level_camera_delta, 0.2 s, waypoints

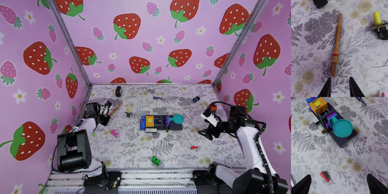R 335 700 358, -53 74 41, 62 1 78, 91. L -271 806 490, 16 77 61, 87 18 -45, 29. Camera 883, 0 77 64, 100 0 0

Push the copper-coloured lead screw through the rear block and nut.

R500500500500500500501 L480501498500511486499
